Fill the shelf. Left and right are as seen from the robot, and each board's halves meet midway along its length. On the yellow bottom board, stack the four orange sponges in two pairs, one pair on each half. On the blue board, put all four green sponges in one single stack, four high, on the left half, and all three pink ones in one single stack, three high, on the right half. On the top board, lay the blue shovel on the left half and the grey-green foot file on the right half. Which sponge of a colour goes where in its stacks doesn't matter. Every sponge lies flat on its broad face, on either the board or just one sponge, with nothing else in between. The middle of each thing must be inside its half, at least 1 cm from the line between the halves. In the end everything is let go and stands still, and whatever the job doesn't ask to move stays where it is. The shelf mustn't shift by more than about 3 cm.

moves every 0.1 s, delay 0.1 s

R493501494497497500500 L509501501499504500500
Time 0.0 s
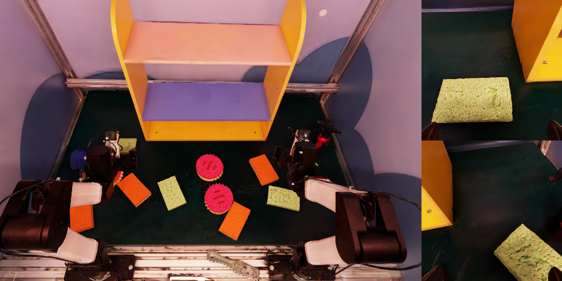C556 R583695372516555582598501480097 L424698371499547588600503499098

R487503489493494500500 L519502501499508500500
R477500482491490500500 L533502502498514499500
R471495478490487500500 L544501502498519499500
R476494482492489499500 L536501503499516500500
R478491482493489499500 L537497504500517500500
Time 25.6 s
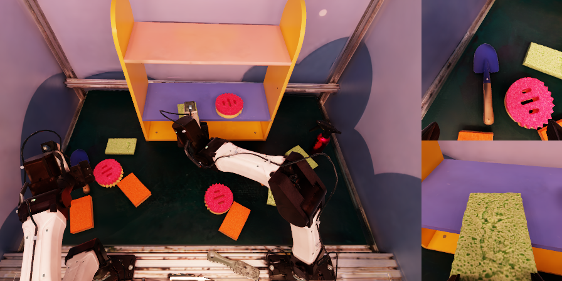C556 R488673383484546587598500518057 L397676337470567568592500540097

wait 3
R498499507500499501490 L502501502497505501500
R496500514501498501490 L505502503493509501500
R493503524 L508502506489515502500
R492512533499496499490 L510498510487520503500
R493523536497496497490 L509491515489523504500
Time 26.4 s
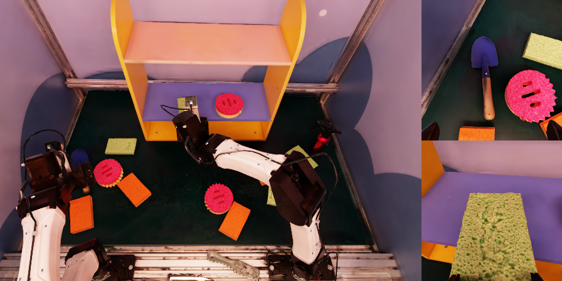C556 R487669387484543589599503517057 L398679336474573564594504535097

R494529534495496496490 L509489518490525504500
R493525530496496497490 L508488518491525504500
R491521527498496498490 L508489519491526503500
R492521520498496498490 L508492519491526502500
R493524515498496498490 L509493519492526502500
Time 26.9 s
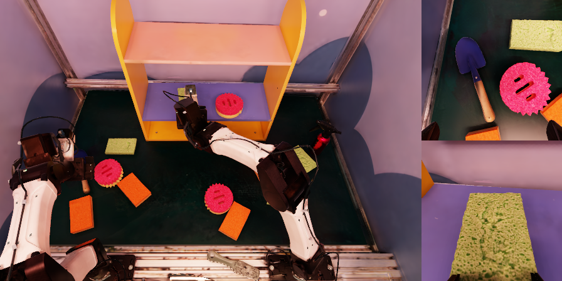C556 R486671401484542589599503516057 L399678343487582556599510509097

R494526509497497497490 L509495518493526501500
R495526507497497497490 L509495518493526500500
R495522505497497497490 L509496519494526499500
R496519504498497497490 L508496519494526499500
R497517503498497498490 L509498518495526498500
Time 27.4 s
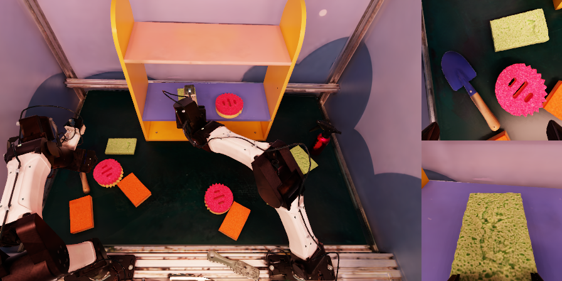C556 R485674403485543589599502516057 L400678351500587549597511481097

R497517503498497498490 L509499518495526497500
R497517503498497498540 L509501517496525496500
R497517503498497498540 L509502517496525495500
R499513495498498498525 L510503516497525495500
R501507487 L510503516498525494500
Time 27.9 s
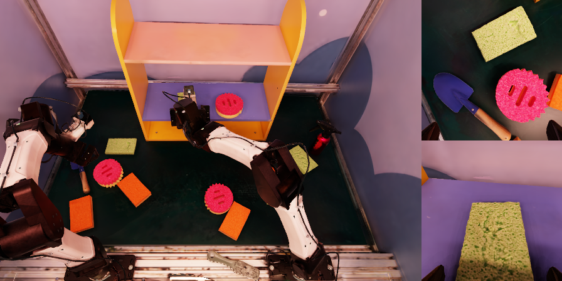C556 R485676404484544589599502517095 L400680358513591540589508455097

R503498477500499501500 L510504516498525493500
R504491468 L510505516498525492500
R493489461500496502500 L510505513499523492500
R480492458500493503500 L511505510500520492500
R471495458501491503500 L512504507500518492500
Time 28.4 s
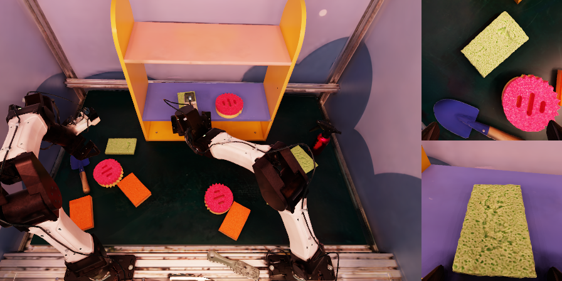C556 R485678397482545588598500520095 L400683366525591532575503434097

R470499459500491503500 L511503508500517491500
R471505459499490502500 L510504509501516491500
R472506459498490502500 L510505508500516491500
R479500469499493503500 L510503504500513491500
R479498468499493503500 L510502505501512491500
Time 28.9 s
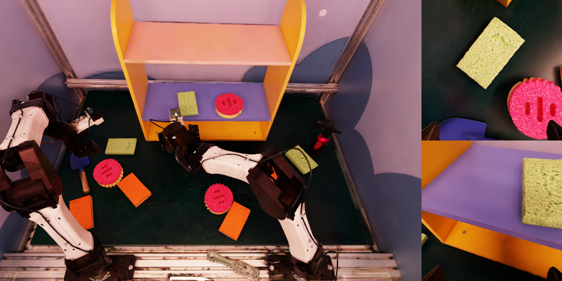C556 R473683383472546584595500532095 L401686371533590528562501422097

R479500466499492503500 L510503505501512491500
R476506460499490502500 L510505507501513490500
R480504465499492502500 L509504505500511491500
R480502465499491503500 L510505504500511490500
R481503465499491503500 L510504503500512490500
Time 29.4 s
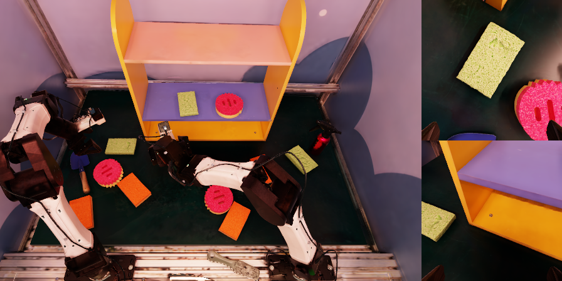C556 R465687372463547580591500541095 L401689374540589524553500415097

R479507460498490502500 L510505505501513489500
R482505464498492501500 L510505503501510490500
R482505463498491501500 L511506501500510489500
R484509462498491501500 L511505502501511489500
R484514457498490500500 L511506504501512488500
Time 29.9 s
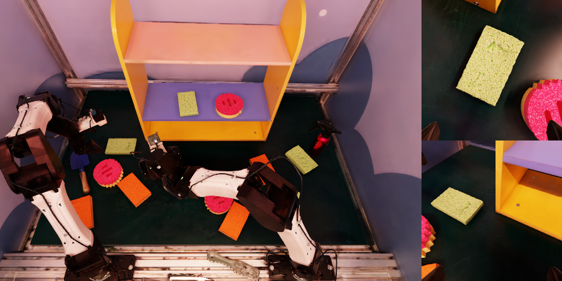C556 R457690360455548575586502551095 L402693377546587521542499409097

R486511463498492500500 L511505502501510489500
R486511461498491500500 L511505500500509488500
R487512461498491500500 L511505501501510488500
R488518456497490499500 L511506503501510487500
R490516462497491499500 L511506500500508488500
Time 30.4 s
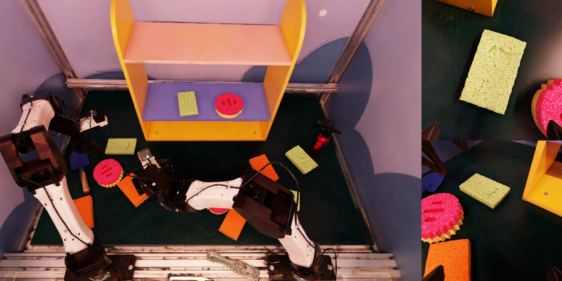C556 R451694347447549569580502560095 L402696380552584518532500405097

R492515465498492498500 L512506499500508488500
R495515470498494498500 L511505499501508488500
R498517472498494497500 L510504501501507488500
R498518472498494497500 L510505499500506488500
R500517477498495497500 L510503497499505489500
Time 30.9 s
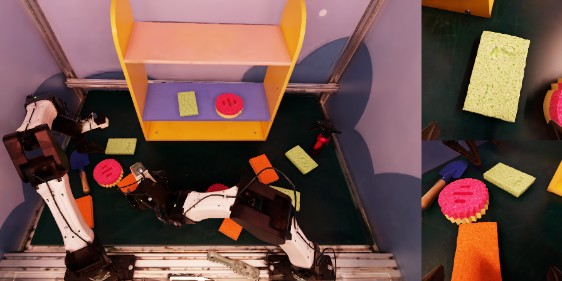C556 R447697337441550563574502567095 L402701383557581515523502403097

R501517481498496497500 L510502497499504490500
R503517483498497496500 L509501498499503491500
R504518483498497496500 L508501499499502491500
R504519482498497495500 L508502499499502491500
R504520482498497495500 L508503499499501491500
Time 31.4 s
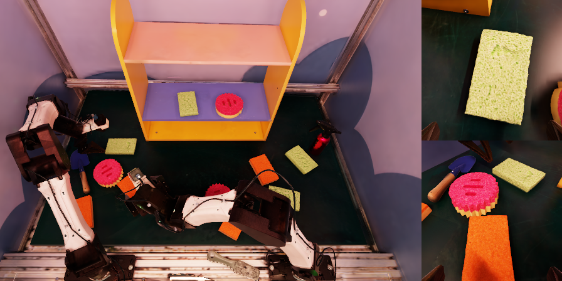C556 R446698332439551561572502569095 L402703384558580514520503402097

R504519482498497495500 L507503499498501491500
R506518485498497495500 L507501499499501491500
R506517488498498496500 L508500498499501491500
R506516490498498496500 L509498495498501491500
R506514491498499496500 L509498495498501492500
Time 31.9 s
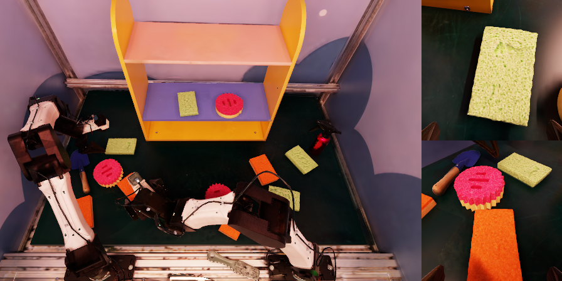C556 R445700330439552560571502571095 L402704385559580514519504402097

R506514491498499496500 L509498495498500492500
R506514491498499496500 L509498495498500492500
R505513492498499497500 L508498495497500492500
R503509494 L506499496497500494500
R502505497 L504499497498500496500
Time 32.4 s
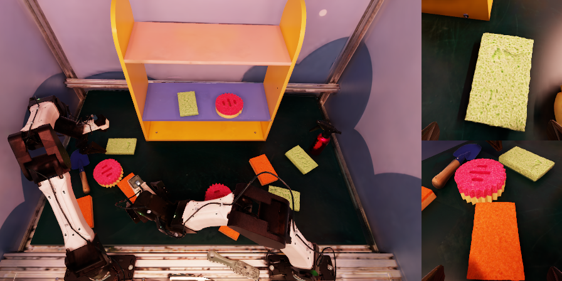C556 R447702328440554559570501571095 L403704384563577514519502402097

R501502499 L502498498
R501501499 L501498500
R501501499
hold
hold
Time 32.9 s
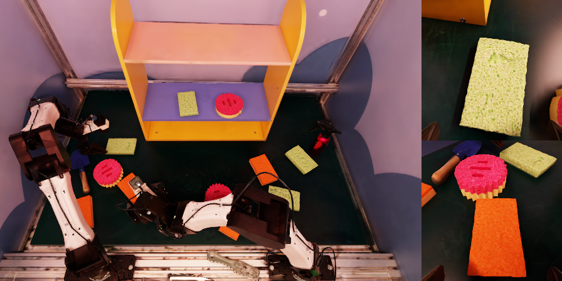C556 R447703328440555558570501571095 L404704384565575512519500402097

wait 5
R494503502501496500500
R489506504501492501500
R485512508501490502500
R481513511502489503500
R484509517502493504500
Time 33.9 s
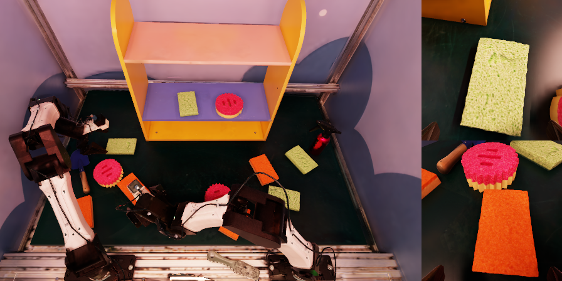C556 R446709326437557553565501576095 L404704384565575512519500402097

R485503519503496505500
R486495516504498506500 L501504503501500501500
R486492514504499506500 L503508506502499502500
R490495512503500504500 L507515508503499502500
R492497512502500503500 L510522508502498501500
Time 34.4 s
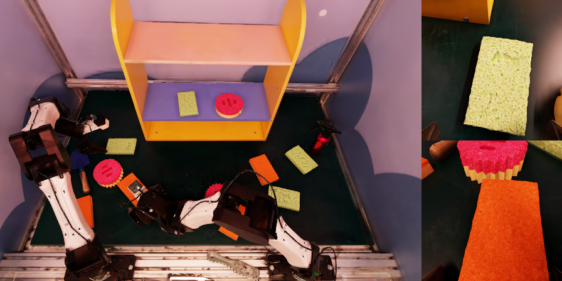C556 R444715329435557550562501579095 L404705385564575514519502402097

R494497511502500502500 L513521504
R495498511 L514517503500500500500
R496497510502500502480 L511513501
R496497510501501502480 L508510500
R496497509501501502460 L508510496498500499500
